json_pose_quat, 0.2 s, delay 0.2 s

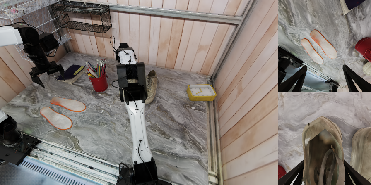R 529 -72 52, 40 2 -92, 4 -100 -1, 80. L 274 250 153, -6 -7 -100, 80 -60 -1, 92. Camera -103 -319 636, 65 20 -73, 29 -96 0
{"right": {"position": [0.529, -0.072, 0.052], "rotation": [0.009, -0.979, -0.018, -0.203], "gripper": 0.080}, "left": {"position": [0.274, 0.250, 0.153], "rotation": [0.019, 0.893, 0.448, -0.045], "gripper": 0.092}}

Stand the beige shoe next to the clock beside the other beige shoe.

{"right": {"position": [0.546, -0.072, 0.050], "rotation": [0.011, -0.971, 0.003, -0.241], "gripper": 0.039}, "left": {"rotation": [0.019, 0.893, 0.448, -0.046], "gripper": 0.093}}
